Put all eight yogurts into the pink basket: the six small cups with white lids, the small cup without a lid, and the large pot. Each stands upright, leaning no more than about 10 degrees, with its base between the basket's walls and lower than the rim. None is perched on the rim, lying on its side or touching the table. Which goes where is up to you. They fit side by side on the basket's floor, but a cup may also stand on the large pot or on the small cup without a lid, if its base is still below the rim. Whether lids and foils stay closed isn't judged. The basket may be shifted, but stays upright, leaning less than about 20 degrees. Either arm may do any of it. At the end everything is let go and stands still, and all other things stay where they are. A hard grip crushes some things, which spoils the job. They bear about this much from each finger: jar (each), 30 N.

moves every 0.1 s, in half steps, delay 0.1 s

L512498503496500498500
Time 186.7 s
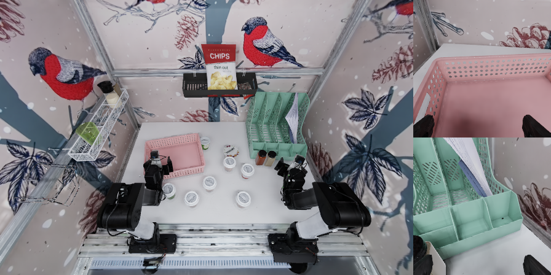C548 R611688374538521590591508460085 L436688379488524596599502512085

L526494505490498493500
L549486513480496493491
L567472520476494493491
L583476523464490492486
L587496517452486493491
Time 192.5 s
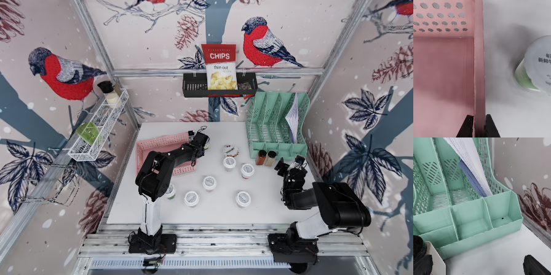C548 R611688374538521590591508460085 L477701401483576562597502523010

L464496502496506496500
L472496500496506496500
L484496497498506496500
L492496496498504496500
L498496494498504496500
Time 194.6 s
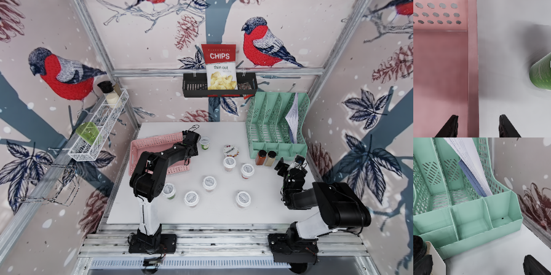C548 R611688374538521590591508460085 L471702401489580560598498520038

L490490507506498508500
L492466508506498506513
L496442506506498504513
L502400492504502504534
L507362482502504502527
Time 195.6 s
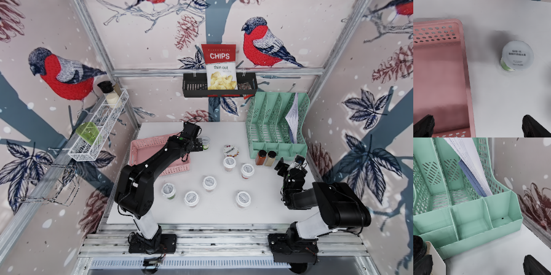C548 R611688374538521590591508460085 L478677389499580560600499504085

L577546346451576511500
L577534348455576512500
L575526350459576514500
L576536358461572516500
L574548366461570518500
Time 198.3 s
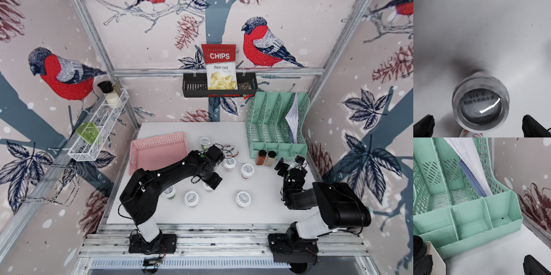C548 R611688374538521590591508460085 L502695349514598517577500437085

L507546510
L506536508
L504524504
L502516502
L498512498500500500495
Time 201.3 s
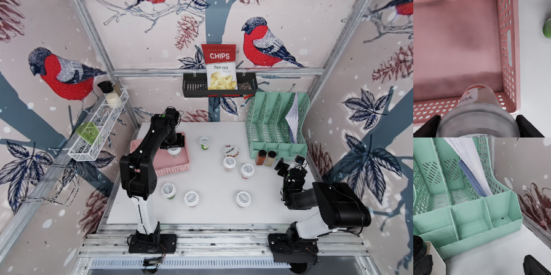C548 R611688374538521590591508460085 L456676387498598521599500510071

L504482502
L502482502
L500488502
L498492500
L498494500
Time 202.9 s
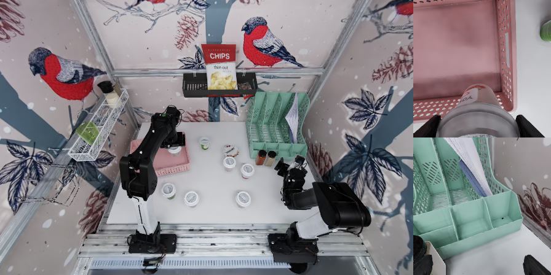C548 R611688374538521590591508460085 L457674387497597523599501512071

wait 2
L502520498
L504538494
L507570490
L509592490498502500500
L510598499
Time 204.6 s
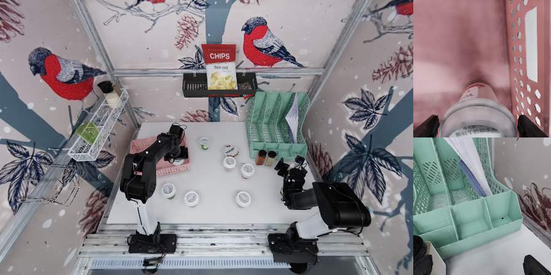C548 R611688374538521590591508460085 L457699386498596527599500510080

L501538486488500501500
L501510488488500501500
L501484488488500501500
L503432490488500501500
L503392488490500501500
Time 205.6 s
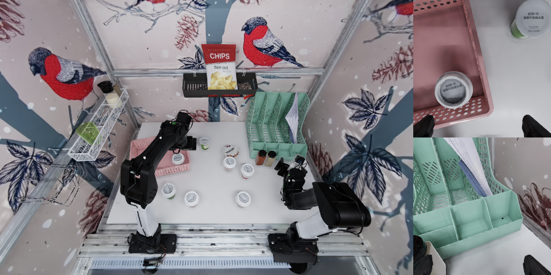C548 R611688374538521590591508460085 L473675385502594534600499495085

L652522468516540501500
L655518481520540497500
L659516485524542495500
L661524487522544493500
L663536491522544493500
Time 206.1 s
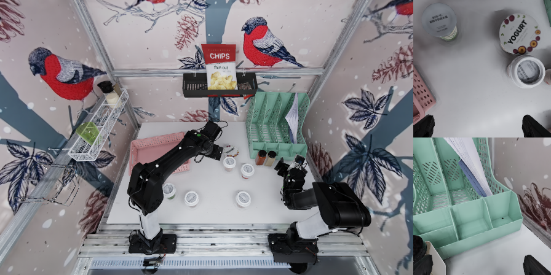C548 R611688374538521590591508460085 L506673377518588544594498465085

L628594505514534497500
L595638519510524501500
L551624523504512502500
L525588521502506502500
L515542515
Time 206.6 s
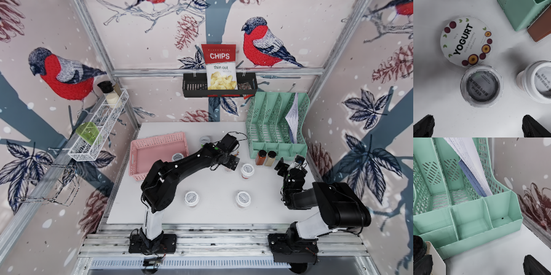C548 R611688374538521590591508460085 L526686375528584546585500448085

L511526511
L506530504
L502534500
L500534500496502506500
L500530500496500506500
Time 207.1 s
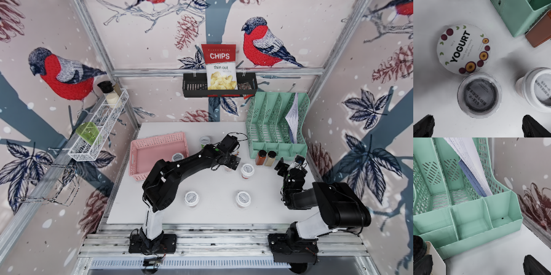C548 R611688374538521590591508460085 L528687377531582548585499447085

L498526498496500506500
L498514498
hold
hold
hold
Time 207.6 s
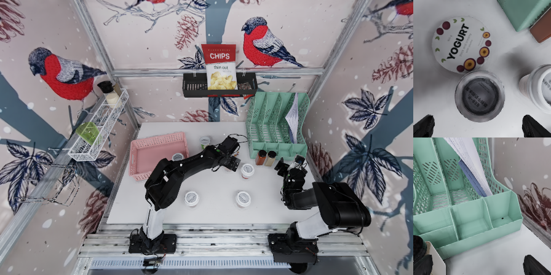C548 R611688374538521590591508460085 L528691377529584547585500447085

L503512510
L509524521
L515540527
L518544533
L518530533504500494500
L520518535506500492500
L518506531507500490500
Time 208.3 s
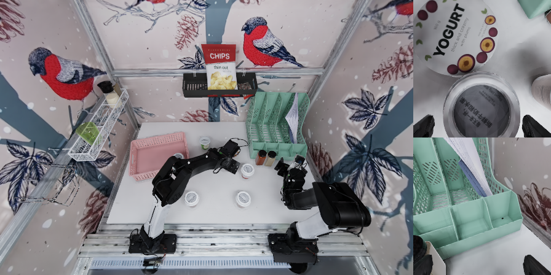C548 R611688374538521590591508460085 L529702379526586544584502447085

L517502525506500492500
L515494519504500492500
L511490515504500494500
L509488513502500494495
L509488513502500494495
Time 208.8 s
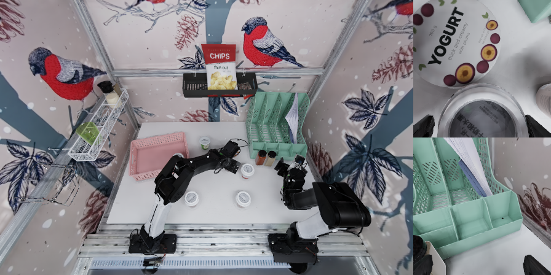C548 R611688374538521590591508460085 L530704381527585545585501447084

L507490510502500494494
L507490510502500494494
L508490508502500496494
L506490508502500496494
L504466506500500498494
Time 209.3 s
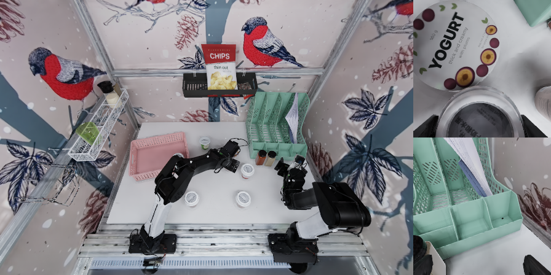C548 R611688374538521590591508460085 L531704382528584546585501447074

L502444502500500498494
L498398504500500498494
L490362503502500498495
L459340514502500500495
L429330522502498500507
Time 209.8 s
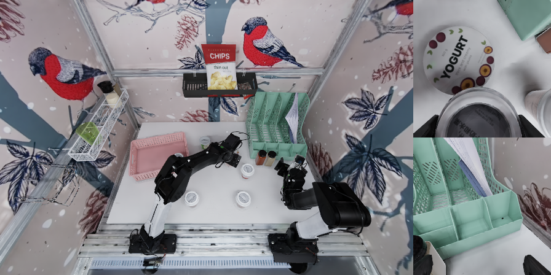C548 R611688374538521590591508460085 L532693384529584545585500447071

L386354534
L360384540
L348430540500500502500
L351456542
L363468542500506498500
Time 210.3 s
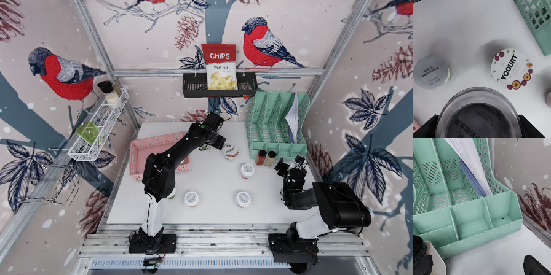C548 R611688374538521590591508460085 L508674398525584548588500452071

L368472541502508498500
L372470541502510498500
L375470545504510496500
L379470553504510496500
L381484557502510496500
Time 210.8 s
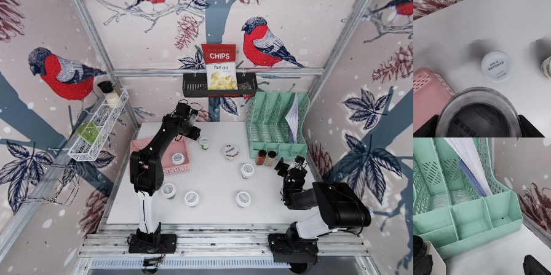C548 R611688374538521590591508460085 L476672410524584549590500456071

L383500556498510498500
L383506550496510498500
L433500524496512498500
L480496499496512498500
L517494479496514496500
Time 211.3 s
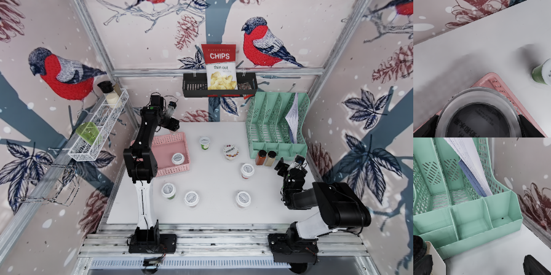C548 R611688374538521590591508460085 L448672424522583551591501458071

L539488482498514494500
L533486486500510494500
L525486487500508496500
L519486489500506496500
L511486491
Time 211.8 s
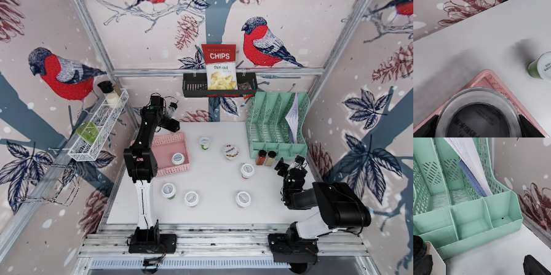C548 R611688374538521590591508460085 L451673423526584548589499454071

L504486494
L500486496
L500486498
L498486498
L498488498
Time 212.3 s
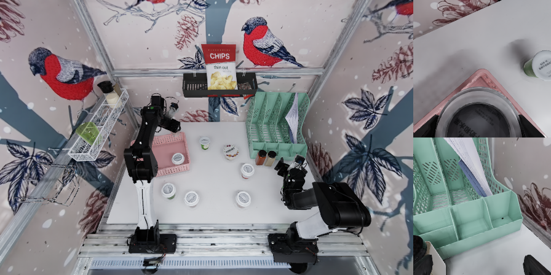C548 R611688374538521590591508460085 L452672422528584547588498452071

L498492500
hold
hold
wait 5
L498518500
L498536498
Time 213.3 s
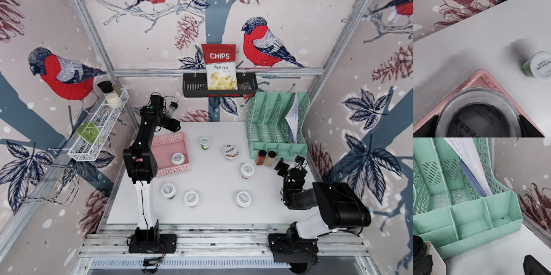C548 R611688374538521590591508460085 L452671422528583548588498452071

L496570494
L494584496
L496586504508498500500
L497580514514500501500
L497566522518500501500
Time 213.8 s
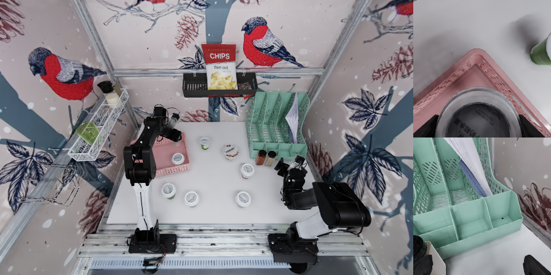C548 R611688374538521590591508460085 L452690417528587541588495452071

L497556524518500501500
L497538526516498501500
L497534524514498501500
L497532518510498501500
L497536510
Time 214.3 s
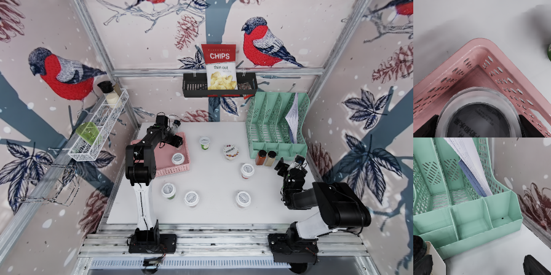C548 R611688374538521590591508460085 L452701418528584546588498452071

L498530506502498500515
L498524506500498500515
L496522502498498500509
L496522498
L496496496
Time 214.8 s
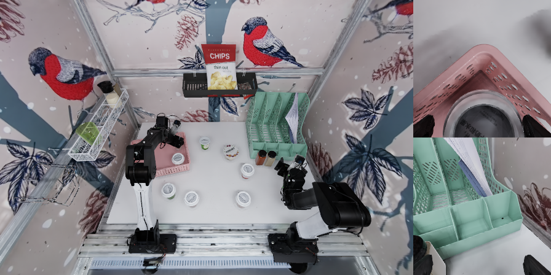C548 R611688374538521590591508460085 L452701420528582549588499452085

L494470496
L495422486
L495382474498498500500
L543390448504500494500
L588412431513502491500
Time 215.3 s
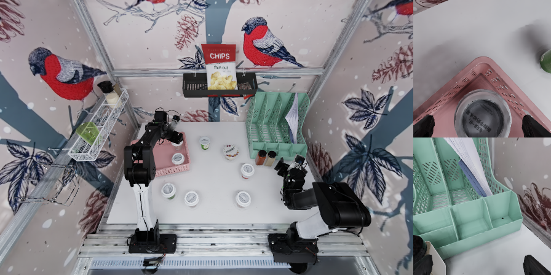C548 R611688374538521590591508460085 L452689420528582551588500452085

L631464419517504485500
L658504427519506483500
L653518443523500481500
L640508460529494480500
L636490468535492478500
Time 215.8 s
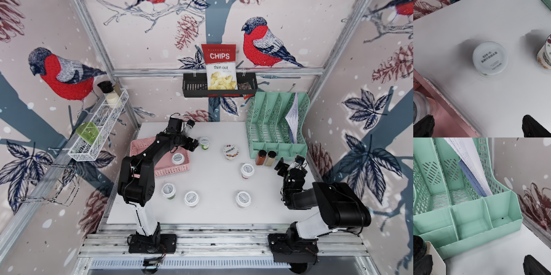C548 R611688374538521590591508460085 L480683402539574555583498444085

L638476470539490476500
L640474470541490476500
L638476468540488474500
L630500475538488474500
L621522485533486476500
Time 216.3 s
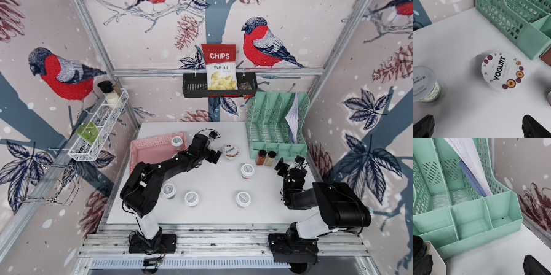C548 R611688374538521590591508460085 L513682389551556565579500438085

L581582517523484481500
L544638539513482491500
L506618538506482494500
L486566529504484496500
L485508521508488492500
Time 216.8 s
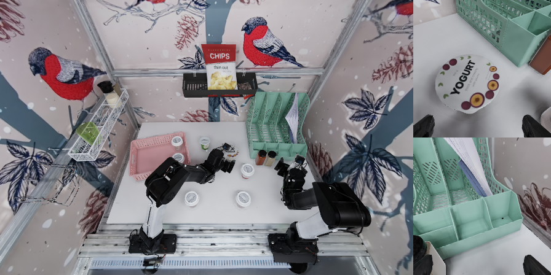C548 R611688374538521590591508460085 L529699388554547570579500439085

L489490521508488492500
L485502515504490496500
L485510511502490498500
L485514509500492500500
L488518503498494502500
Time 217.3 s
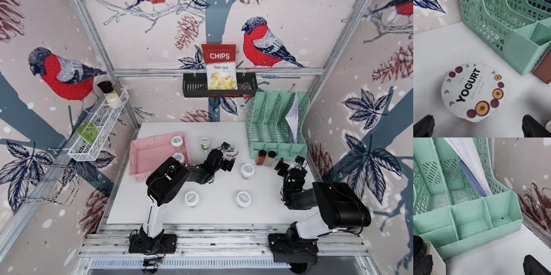C548 R611688374538521590591508460085 L529696390553541574581500441085

L492524500496496504500
L496524496
L498520496
L500512496
L502502498
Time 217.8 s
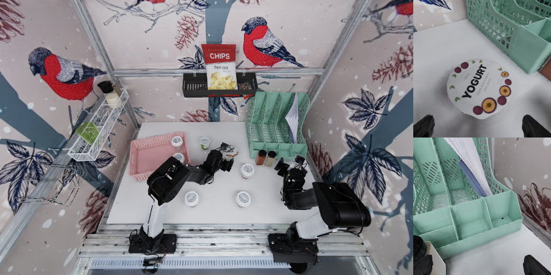C548 R611688374538521590591508460085 L527698391551542575583500444085

hold
hold
L507514510
L513528521
L520542531
L524540537
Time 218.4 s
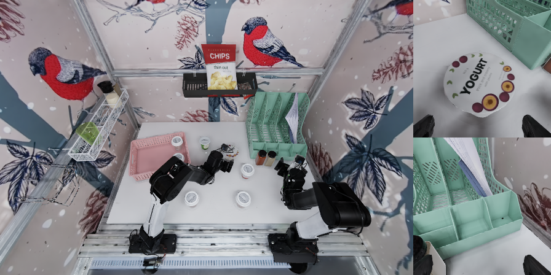C548 R611688374538521590591508460085 L528703391550545574583500444085

L528530544506502494500
L531522546506502492500
L533510548508502492500
L532502544508502492500
L528494536506504494500
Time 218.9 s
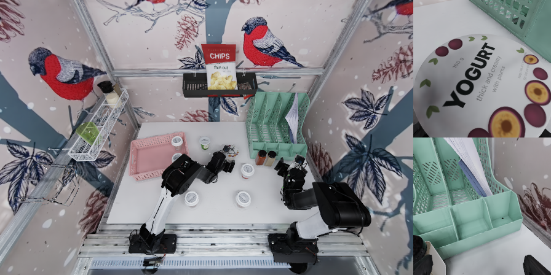C548 R611688374538521590591508460085 L532715398549546574583501445085

L522490529506504494500
L515490521504504496500
L509490513
L508490508
L508490508
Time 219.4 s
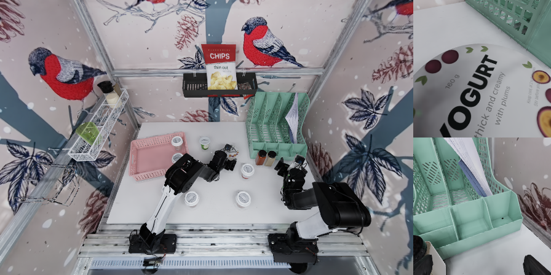C548 R611688374538521590591508460085 L534715401550544575583500444085

L508490508
L508490508
L506490506
L502496502
hold
L500500500500500500495
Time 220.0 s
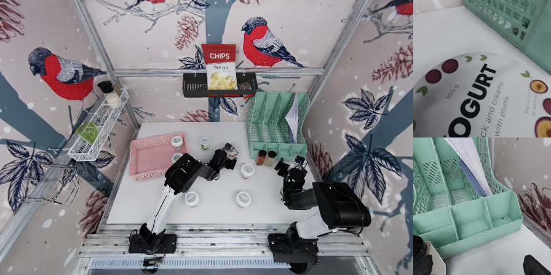C548 R611688374538521590591508460085 L535714402551543574583499444085

L500502500500500500495
L500502500500500500493
L500502500500500500493
L500500500502500500493
L500498502502498500493
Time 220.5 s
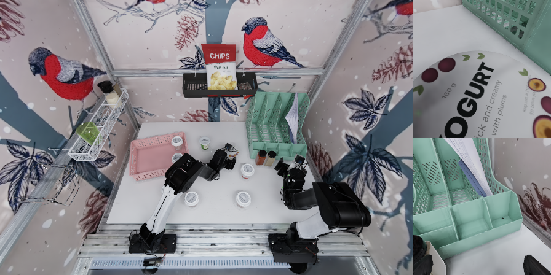C548 R611688374538521590591508460085 L535714402552543574582499443075

L498470502502498500493
L498444502502498500493
L496392502500498500493
L494342502500496500493
L470298506504488498495
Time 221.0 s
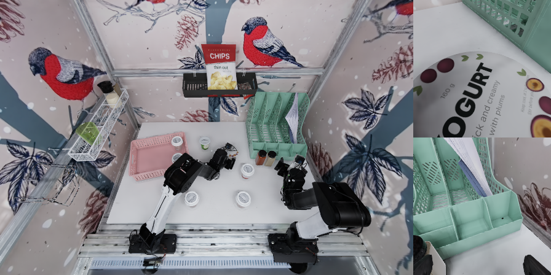C548 R611688374538521590591508460085 L534713401551547572582500443068

L451268513510480493506
L403294517513464491500
L363342516508452494500
L329406512504442496500
L313458506498436498500
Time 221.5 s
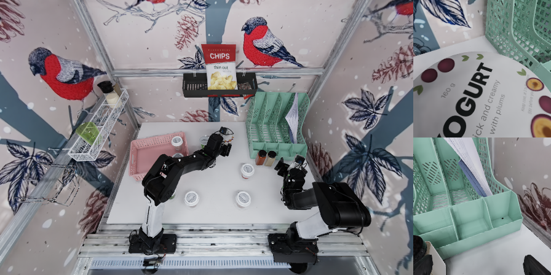C548 R611688374538521590591508460085 L521681404540544580589501455068

L310480501498434498500
L314474502502434496500
L318456502508434494500
L318442504512432493500
L318440504514432493500
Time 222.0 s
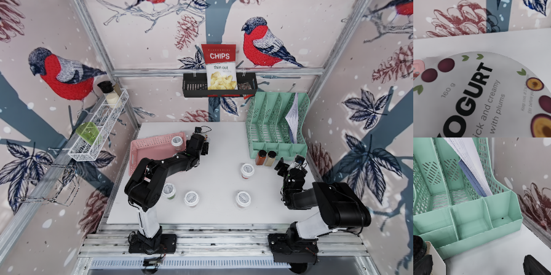C548 R611688374538521590591508460085 L484685405504551586600504492068

L318448500512432493500
L316458496512434495500
L318462492510434495500
L318462490510434497500
L320460490510434497500
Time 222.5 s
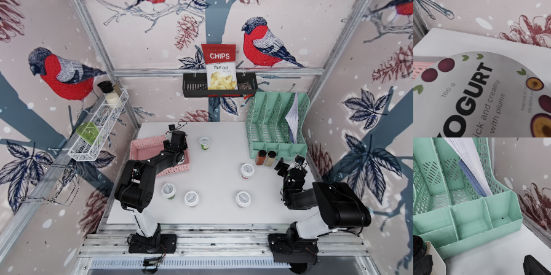C548 R611688374538521590591508460085 L448684406470551580594504533068

L322458494512434499500
L324456502514434499500
L328468502510436501500
L330480498506436500500
L386482492506454500500
